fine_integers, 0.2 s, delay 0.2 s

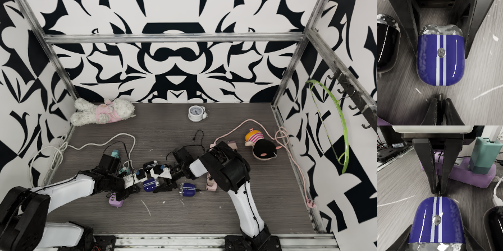R 240 81 12, -30 87 -38, 94 33 0, 57. L 215 155 18, 17 -54 -82, -95 -32 1, 8. Camera -132 -67 891, 63 0 -78, 0 -100 0
23971,8144,1167,-11878,-16707,-7995,5682,21509,15471,1833,21928,-15730,6717,818

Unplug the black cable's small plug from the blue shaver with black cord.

23893,7956,97,-12351,-16746,-7660,1575,17417,16335,3388,21610,-18315,6039,0
